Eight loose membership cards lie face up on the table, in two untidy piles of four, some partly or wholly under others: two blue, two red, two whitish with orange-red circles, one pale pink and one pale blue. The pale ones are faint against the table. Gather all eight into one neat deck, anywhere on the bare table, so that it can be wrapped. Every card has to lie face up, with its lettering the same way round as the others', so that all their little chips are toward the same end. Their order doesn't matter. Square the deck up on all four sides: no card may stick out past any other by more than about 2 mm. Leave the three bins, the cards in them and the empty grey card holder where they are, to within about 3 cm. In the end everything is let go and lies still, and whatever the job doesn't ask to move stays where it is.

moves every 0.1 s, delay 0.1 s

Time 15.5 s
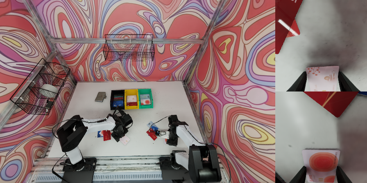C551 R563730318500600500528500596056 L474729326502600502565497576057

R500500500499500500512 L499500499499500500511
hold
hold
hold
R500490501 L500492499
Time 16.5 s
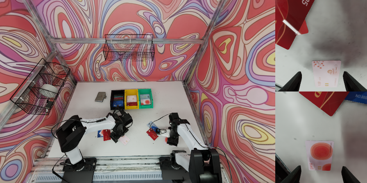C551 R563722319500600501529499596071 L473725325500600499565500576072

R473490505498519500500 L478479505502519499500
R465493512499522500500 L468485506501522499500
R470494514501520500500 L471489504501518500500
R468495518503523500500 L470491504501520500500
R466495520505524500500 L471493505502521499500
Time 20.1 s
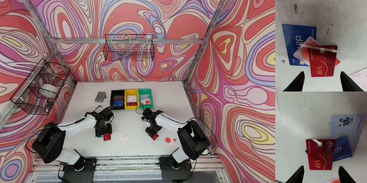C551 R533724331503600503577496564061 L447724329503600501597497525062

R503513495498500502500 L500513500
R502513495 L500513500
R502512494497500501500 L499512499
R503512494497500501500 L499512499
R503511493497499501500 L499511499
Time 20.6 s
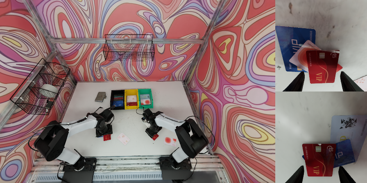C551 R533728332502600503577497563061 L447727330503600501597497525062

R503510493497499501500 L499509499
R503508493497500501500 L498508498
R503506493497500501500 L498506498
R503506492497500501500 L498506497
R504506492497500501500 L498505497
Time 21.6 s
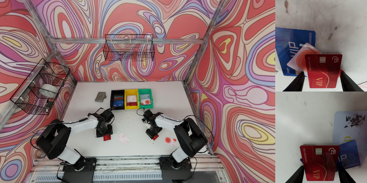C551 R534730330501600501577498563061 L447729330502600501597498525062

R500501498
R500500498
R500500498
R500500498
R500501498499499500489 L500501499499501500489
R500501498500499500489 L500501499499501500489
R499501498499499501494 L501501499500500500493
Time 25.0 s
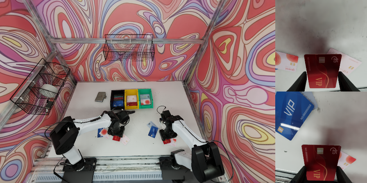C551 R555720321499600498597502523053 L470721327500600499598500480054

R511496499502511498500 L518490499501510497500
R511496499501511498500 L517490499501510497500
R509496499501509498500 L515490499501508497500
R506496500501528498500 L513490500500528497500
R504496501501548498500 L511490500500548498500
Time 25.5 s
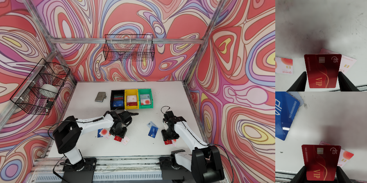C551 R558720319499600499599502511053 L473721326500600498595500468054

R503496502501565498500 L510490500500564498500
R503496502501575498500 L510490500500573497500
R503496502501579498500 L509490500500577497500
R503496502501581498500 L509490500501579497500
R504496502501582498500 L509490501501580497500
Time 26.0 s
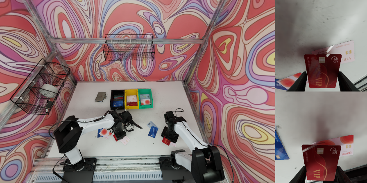C551 R558721319498600498581500441053 L474721325498600497549498413053

R504496503501583498500 L510490501501581497500
R504496503501583498500 L510490501501581497500
R504496503501584497500 L510490501501581497500
R504496503501562497500 L510490501501559497500
R504496503501539497500 L510490501501538497500
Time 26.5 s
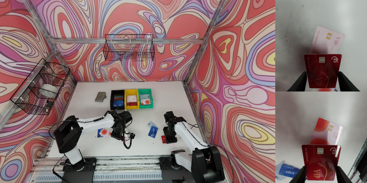C551 R558721318498600498499498400053 L473721325496600497460496409053

R504496503502521497500 L511490501502520497500
R504496503502511497500 L511490501502511497500
R504496503502507497500 L511490501502507497500
R504496503502504497500 L510490502501504497500
R504496503502502497500 L509491501501502497500
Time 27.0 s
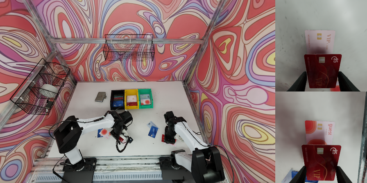C551 R558720318498600498475497403053 L474721324496600498439496421053

R504496503501501497500 L505494500
R504497502 L502497498
R503497502 L501498498
R502497503 L501498499
R501497503 L501498500
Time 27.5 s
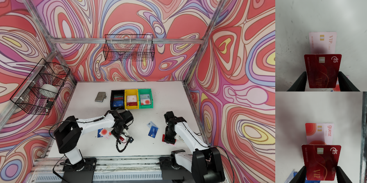C551 R559720318500600498472498404053 L475720325497600499438497422053

R500498502 L501498500
L501498500
L501498500
hold
hold
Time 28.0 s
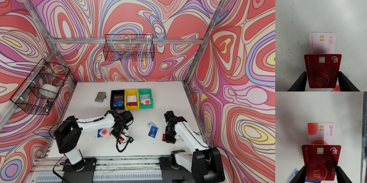C551 R559719319501600499472499404053 L476720325498600498438497422053

hold
hold
hold
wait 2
R506508499 L504507496
R510513497 L508513493
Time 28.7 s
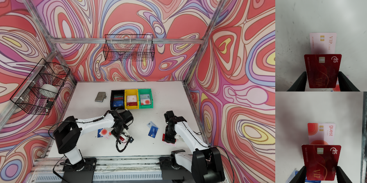C551 R559719319501600499473499404053 L476719325498600499438498422053

R511515497 L508514492
R509518494 L507519492
R507517496 L503522492
R506517496 L500525492498500503500
R506515497 L499525492498500504500
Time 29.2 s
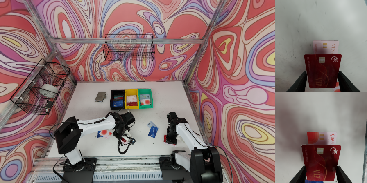C551 R563723318501600499473499404053 L480720323501600500438501422053

R504512498 L498522493498500503500
R502512498 L497521495498500503500
R501513497 L495522495498500503500
R501513496 L495521495498500504500
R501512496 L494522495498500504500
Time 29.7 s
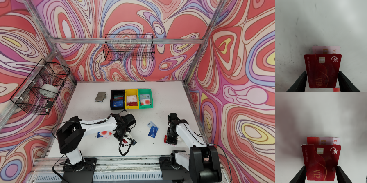C551 R564726318501600499474499404053 L481723322501600500438501421053

R501512497 L495521495498501504500
R501510497 L494519495498501504500
R501508496 L494517495498501504500
R501506496 L494516495498501504500
R501506495 L493516495498501504500
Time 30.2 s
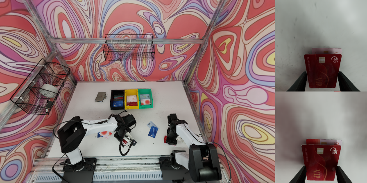C551 R564728319501600499474500403053 L481725322501600500438501421053

R501506495 L493516495498501504500
R501506495 L494513495498501503500
R501505496 L497507498
R500502499 L500502500
hold
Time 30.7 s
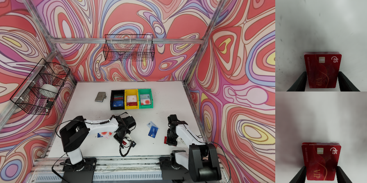C551 R564729317501600498473499404053 L479729321498600498438498421053

hold
hold
hold
hold
R499500499500500500519 L499500500500500501519
R499500499500500500519 L499500500500500500519
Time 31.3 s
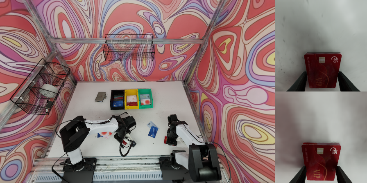C551 R564729318501600499473499404056 L480729321499600499438498422057

R500500499500500500512 L499500500500500500512
hold
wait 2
R499492499 L500491500
R499484500 L500483500
R500473500 L500472500
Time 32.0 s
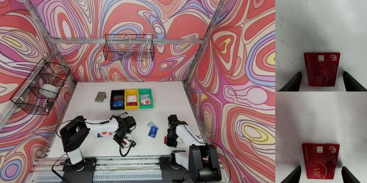C551 R564729317501600499473499404071 L479729321498600498438497422071

R500464503 L502460502
R491469508500492500500 L499461506502498497500
R481479510498483500500 L491468508502497498500
R471489514497479499500 L479480508501496499500
R466493521498480500500 L472486510500495500500
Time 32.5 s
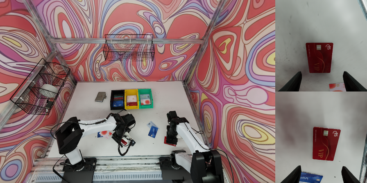C551 R561719320500600501483501401071 L478721321498600498438497421071

R464495527500482500500 L468489511500496500500
R475495523502489501500 L477491506
R472495526504489502500 L478492506501498499500
R469497527503488501500 L477494507
R461499531502484501500 L471494510501497499500
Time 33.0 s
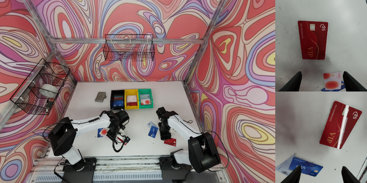C551 R550719326502600497504497400071 L468719324497600497442496418071

R470499526503488502500 L480493509502498498500
R474500523503485502500 L476494510502498499500
R476501520503482502500 L472495510502498499500
R479501518502484501500 L474496511502497499500
R484499514502475502500 L476497511502498499500
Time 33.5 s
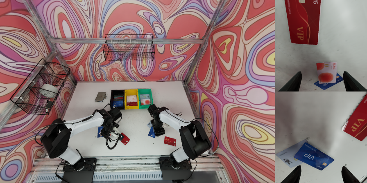C551 R540721333502600497524497403071 L457719326497600496446495416071

R491497510502470502500 L480497510
R494497508502466502500 L480498509502499499500
R494497508502467502500 L482497509503499498500
R494497508502472502500 L486496508503499498500
R494497507502471501500 L489497507503499498500
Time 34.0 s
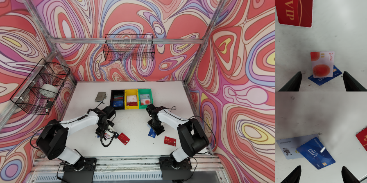C551 R538721335502600498554497416071 L449720329497600495449494414071

R494497507502470501500 L491497507503499499500
R494497507501468501500 L492498506
R494497507501467501500 L491498507502498499500
R494497507501466501500 L490498507502497499500
R494497507502475501500 L493497506502498499500
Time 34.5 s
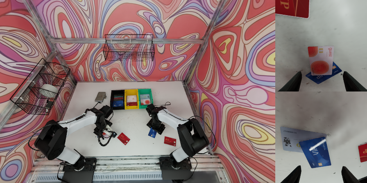C551 R538721335502600498580497440071 L445721330497600495450494414071

R494497507502484501500 L496497504
R495497507502491501500 L498496503
R495497507502495501500 L498496503
R495497507502496501500 L498496503
R495497507502498501500 L499496503503499499500
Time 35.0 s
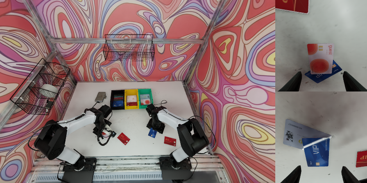C551 R537721335502600498588497453071 L444721330497600495450494414072

R495497506 L499496503
R496498505 L499497502
R498499503 L499499502
hold
hold
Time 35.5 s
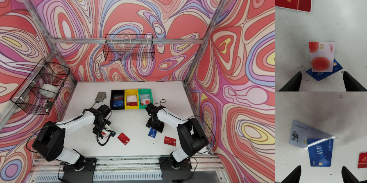C551 R536721337501600500589499455071 L444720331498600498451497413072

hold
hold
R499507499500500500490 L501507498500500500489
R499513498500499500490 L503513497500500500489
R499514497500499500493 L504513497500500500493
R501517494 L506513499
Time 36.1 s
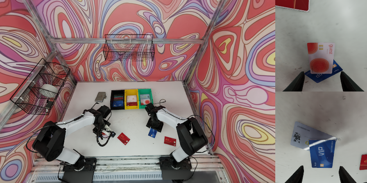C551 R535722338501600501589500455062 L444722330498600498451497413062

R502517493 L506513500
R502517493 L506515498
R502515494 L505514497
R502514494 L505513498
R503514494 L504512499
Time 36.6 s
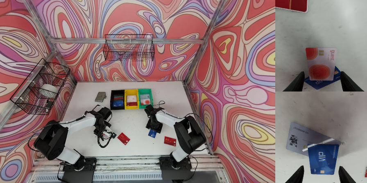C551 R535726337501600501590500456061 L444726330499600499451498413061

R503513493 L504511499
R503512493 L503510499
R503511493 L503510498
R504510493 L503508498
R504508493 L503507498
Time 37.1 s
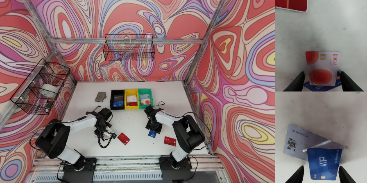C551 R535729337500600502590500456061 L445728331499600499451499413061

R504507492 L503505498
R504506492 L502505497
R504506492 L502504497
R505506491497501499500 L502504497
R504505493 L502504497
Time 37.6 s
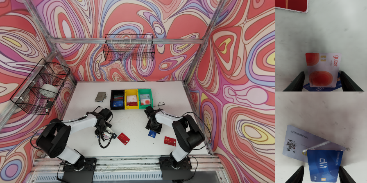C551 R535730337500600502590501456061 L445729330499600499451499413061

R502503495 L501502498
R501502497
R501502497
R501502497
R501502497499500500489 L501501499499500500489
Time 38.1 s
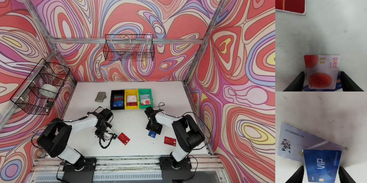C551 R535730337501600501590500456061 L445730330498600499451498413061

R501502497499500500489 L501501499499500500489
R502502497499500500494 L501501501500500500494
R502502497 L502501501
R502502497 L502501501
R501502497 L502501501
R501502497 L502501501
R501502497 L502501501
R501502497 L502501501
R501502497 L502501501
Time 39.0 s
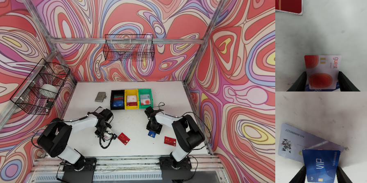C551 R535730337500600501590500456053 L445730329497600498451496413054

R501502497 L502501501
R501502497 L502501501
R501494497499500500495 L502493501500500499495
R501486497499500500507 L502485501500500499507
R501476497 L502475502
R501467499 L503466503
R507466498502492501500 L508467503502502498500
R515471494502484502500 L512473500501503498500
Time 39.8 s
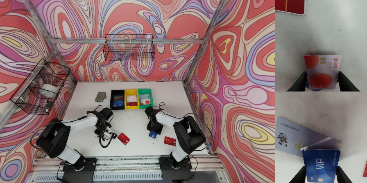C551 R536726335502600498590498457053 L445726330497600497451496413053

R527480484501479501500 L516482496500504499500
R537488478500478500500 L519485496500503499500
R540492473499477499500 L521487498
R539493475500476500500 L522489499501501498500
R538493476501476500500 L522490499501501498500
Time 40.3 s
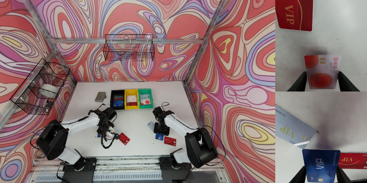C551 R547721328501600500597499475053 L452721328497600498446496416053

R538494477501475500500 L522491499
R534494478500472499500 L527490499501502498500
R531495480500468499500 L531491498500502498500
R520496486500452499500 L534491497500503498500
R510497492500442499500 L532491497
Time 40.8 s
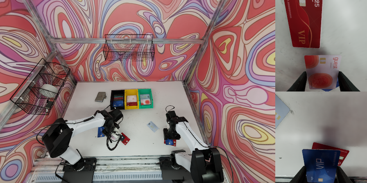C551 R561720320500600501600500502053 L461721326497600498442497418053

R503497497500448499500 L523491499
R502497499500452499500 L519491499500500498500
R502497499501457499500 L517492500
R502497499501460499500 L517492499501501498500
R502497500501465499500 L516492500
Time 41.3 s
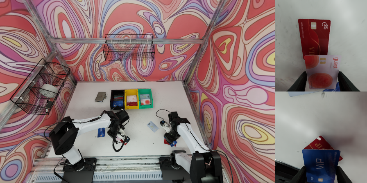C551 R562720318499600500582501557053 L470721325497600498440497420053

R502497500501471499500 L513492501
R502497500501468499500 L513492502501501498500
R502497500501464499500 L513492502
R502497500501459499500 L513492502500502498500
R502497500501462499500 L512491502
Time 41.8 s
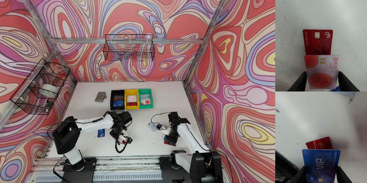C551 R562720318499600500553500585053 L474721324497600498439497421053

R502497500501473499500 L509491502
R502497500501484500500 L506492502
R502497500501492500500 L505492502
R502497500501496500500 L504492502
R501497500 L504492502
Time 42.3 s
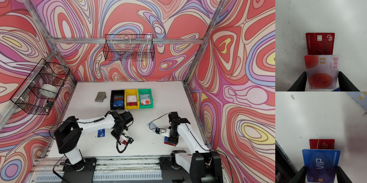C551 R562720318499600500529501596053 L475721324497600498438497421053

R501497500 L505492502
R501497500 L504493502
R501498499 L503495501
L500497500
L500498500
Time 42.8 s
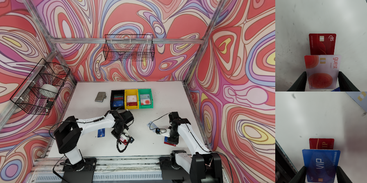C551 R562719318499600501527500596053 L476719324498600498438497421053

L500498501
L501498501
L501498501
R500499502 L501498501
R500499502
hold
R501506502 L505506496
R502512502 L508512493
R502513501 L509513493
R502517499 L507518493
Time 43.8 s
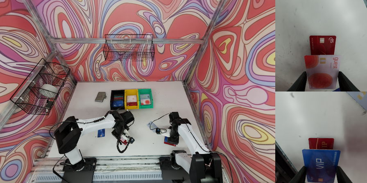C551 R563720318499600501528500596053 L478719323499600499438499422053

R501516500 L503522493
R501516501 L500524492499499503500
R501514501 L499524492499500503500
R500510502 L498520494
R500510501 L497519496
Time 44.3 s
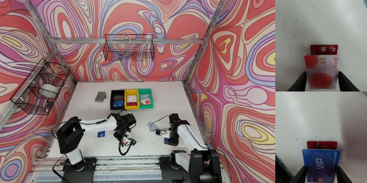C551 R563725317499600500528500596053 L481722322500600500437500422053

R500511500 L496520496499499503500
R500512499 L494520496499499503500
R500511499 L494521495499499503500
R499510500 L494520496499499503500
R499508499 L494518496499500503500
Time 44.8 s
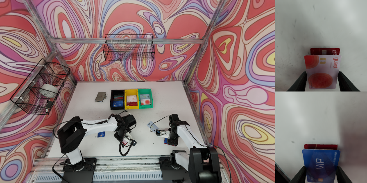C551 R563727318499600501528500596053 L481724322501600500438500422053

R499507499 L494516496499500503500
R499506498 L494514496499500503500
R499505498 L494514496498500504500
R499505497 L493514496498500504500
R499505497 L493513495498500504500
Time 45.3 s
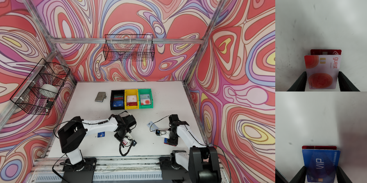C551 R563728318499600501528499596053 L481726322501600500438500422053

R499504497 L494510496
R499502499 L497506498
L499503499
hold
hold
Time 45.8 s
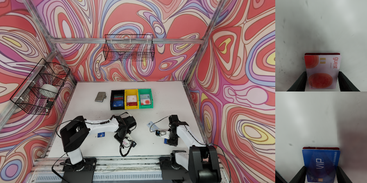C551 R563729318499600501528500596053 L480729321498600499437498422053

hold
hold
R500500499499500500519 L499500500501500500519
R500500499499500500519 L499500500501500500519
R500500500499500500512 L499500501501500500512
L501498502
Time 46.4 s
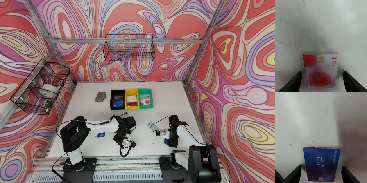C551 R563729318499600500528500596071 L480729320498600498438497422071

L501498502
L501498502
R500491501 L501490501
R500483501 L501482501
R500471502 L501470501
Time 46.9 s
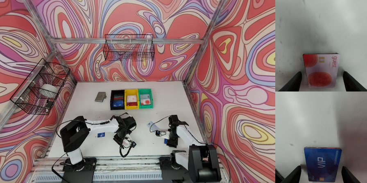C551 R563729317499600499528501596071 L479729320497600499438497422071

R500463503 L503459502
R497471503501503500500 L496462505501491498500
R494482502499507500500 L484472506500483499500
R489492504498509500500 L468483508499477500500
R487494511498511500500 L457489512499475500500
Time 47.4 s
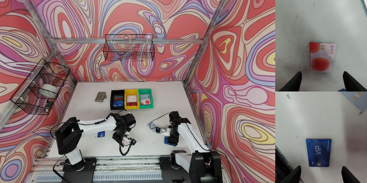C551 R562720319499600501529499596071 L478720322499600500444499417071

R488493514500511500500 L459493509499479501500
R488494517501512500500 L461494509499480500500
R486494519503512500500 L462496510500480500500
R487495518503511500500 L464497509500482500500
R486495521503511500500 L463497511500481499500
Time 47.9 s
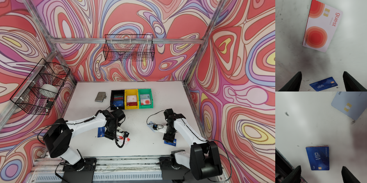C551 R557719322500600497538503592071 L462718326498600498470498405071

R486495522503512501500 L462497512500481499500
R486495521503511501500 L465498510500482499500
R485496521504511501500 L465499510501482499500
R484496521504511501500 L464500510501482499500
R485496521503510501500 L467501510501483499500
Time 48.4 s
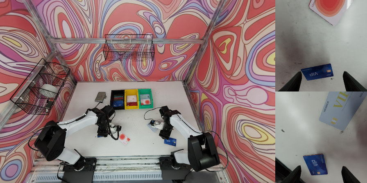C551 R553719328501600497547502588071 L448719331498600498494498400071

R483497523503511501500 L471502511501481499500
R481497525503513501500 L476503510501479499500
R478497526504514501500 L484502507502462498500
R477497528504514501500 L491500504502446498500
R477498528504515501500 L498498502501434498500
